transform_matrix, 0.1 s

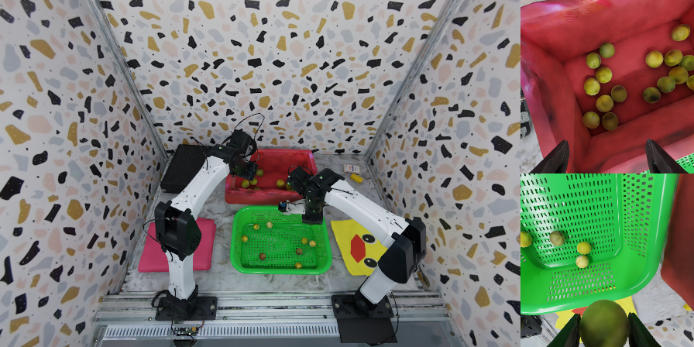R 259 -134 185, 13 -13 -98, 98 -15 15, 40. L 443 109 228, 48 -19 -86, -38 -93 0, 69. Camera -121 69 891, 64 -2 -77, -1 -100 2
right matrix: 0.165 0.978 0.126 0.259 0.980 -0.149 -0.131 -0.134 -0.109 0.145 -0.983 0.185; gripper: 0.040
left matrix: 0.792 -0.378 0.480 0.443 -0.325 -0.926 -0.193 0.109 0.517 -0.004 -0.856 0.228; gripper: 0.069

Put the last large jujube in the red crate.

right matrix: 0.320 0.932 0.169 0.277 0.947 -0.321 -0.017 -0.128 0.039 0.165 -0.985 0.221; gripper: 0.036
left matrix: 0.807 -0.287 0.515 0.421 -0.247 -0.958 -0.147 0.146 0.536 -0.009 -0.844 0.230; gripper: 0.070
